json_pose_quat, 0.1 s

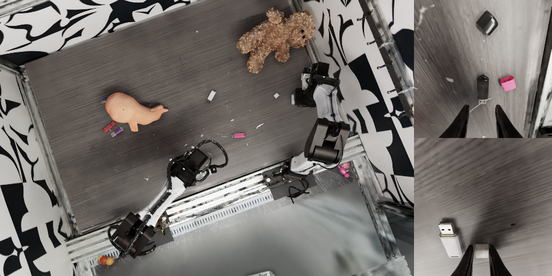R 243 -456 14, -6 4 -100, -37 -93 -1, 18. L 139 77 41, 0 4 -100, -98 20 1, 33. Camera 172 -28 1389, 5 -1 -100, -34 -94 0
{"right": {"position": [0.243, -0.456, 0.014], "rotation": [0.014, -0.981, 0.189, 0.035], "gripper": 0.018}, "left": {"position": [0.139, 0.077, 0.041], "rotation": [0.012, -0.633, 0.773, 0.018], "gripper": 0.033}}

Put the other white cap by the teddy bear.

{"right": {"position": [0.257, -0.467, 0.015], "rotation": [0.004, -0.983, 0.184, 0.006], "gripper": 0.028}, "left": {"position": [0.138, 0.070, 0.046], "rotation": [0.004, -0.630, 0.776, 0.008], "gripper": 0.034}}
